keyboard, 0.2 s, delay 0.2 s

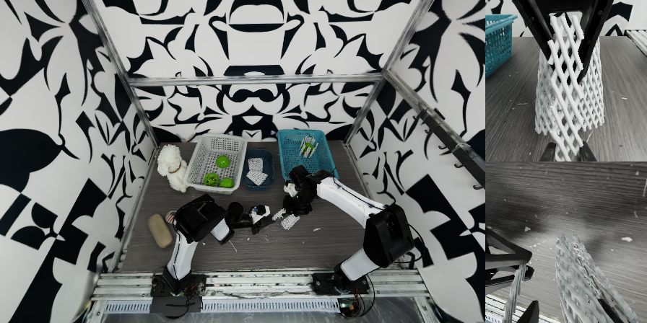R 191 805 370, -29 95 -7, 95 30 12, 47. L 123 846 363, 97 17 14, 14 2 -99, 16. Camera 907, 0 78 63, 100 0 0

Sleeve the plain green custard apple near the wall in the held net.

R> r2 w1 L> x5
